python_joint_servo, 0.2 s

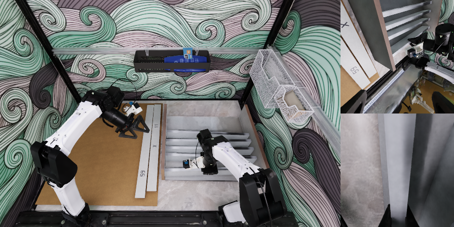R joints 17 81 50 -58 0 -74, 211 -239 73, 1 0 -100, 100 2 1, 15. L joints -21 106 108 -84 47 -9, 294 61 265, -17 -72 -67, -18 -65 74, 93. Camera -127 -75 895, 65 1 -76, 0 -100 -1
right.servo_j([0.297, 1.420, 0.869, -1.020, 0.005, -1.296])
right.gripper.move(0.015)
left.servo_j([-0.364, 1.849, 1.878, -1.466, 0.823, -0.157])
left.gripper.move(0.093)

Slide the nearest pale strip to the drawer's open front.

right.servo_j([0.316, 1.340, 0.795, -1.030, 0.003, -1.234])
right.gripper.move(0.000)
